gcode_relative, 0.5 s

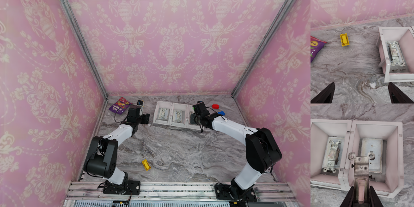R 407 -134 122, 62 4 -79, -4 -100 -7, 22. L 418 228 140, 80 -14 -59, -18 -98 0, 80. Camera -134 88 897, 65 5 -76, 5 -100 -3

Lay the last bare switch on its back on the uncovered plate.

T1 G91 G1 X21.2 Y-4.2 Z-18.1 A0.0 B0.0 C-0.6 S0.0
